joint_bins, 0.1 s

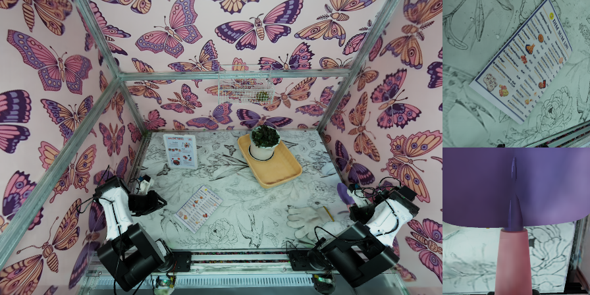R joints -58 65 51 -64 -8 -62, 132 -468 124, 22 -10 -97, 7 -99 12, 21. L joints 38 71 54 -81 35 26, 184 319 149, 26 -54 -80, 14 -80 59, 25. Camera -118 68 880, 64 1 -77, -1 -100 -1

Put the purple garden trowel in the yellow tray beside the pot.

143 130 129 128 128 129 0 128 128 128 128 128 128 71
